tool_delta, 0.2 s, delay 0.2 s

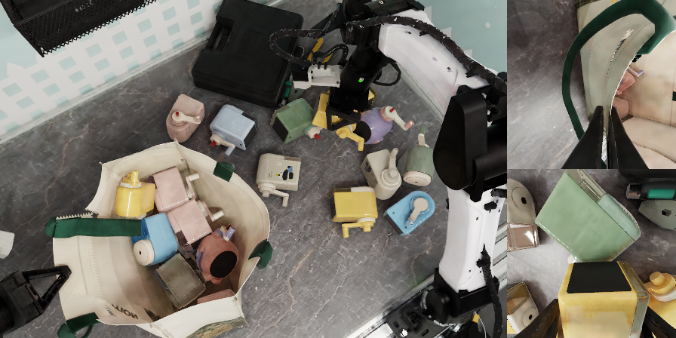R 165 743 399, -22 96 -15, 22 20 95, 70. L -288 633 65, 53 62 58, 67 -73 16, 3. Camera 820, 0 94 35, 100 0 0

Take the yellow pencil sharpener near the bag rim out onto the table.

R495493527508500500494 L500500500500500500497
